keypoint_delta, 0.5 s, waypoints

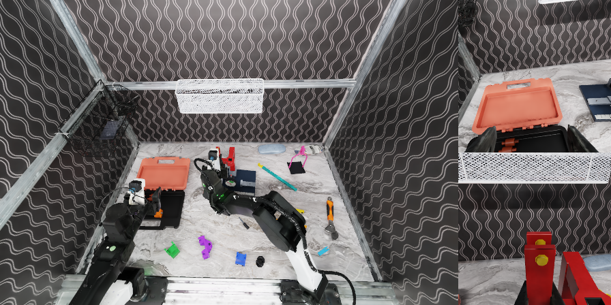R -63 649 543, 13 0 99, 99 -2 -13, 16. L -319 646 384, 8 20 98, 99 8 -10, 69. Camera 870, -2 75 66, 100 3 0

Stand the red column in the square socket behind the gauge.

R504529501515512498484511502 L500500500505500499496500501
